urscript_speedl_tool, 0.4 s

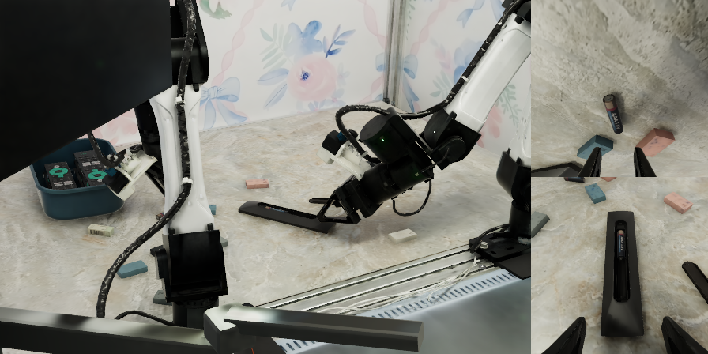R 125 597 1230, -70 62 37, 46 0 89, 64. L -161 596 1286, 15 98 13, -63 -1 78, 24. Camera 639, 1 40 92, 100 -1 0

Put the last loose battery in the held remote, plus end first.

speedl(in_tool([-0.016, 0.000, 0.016, 0.00, 0.00, 0.00]), a=5) # right
rq_move(71) # right
speedl(in_tool([0.006, -0.003, 0.021, 0.00, 0.01, 0.01]), a=5) # left
rq_move(188) # left
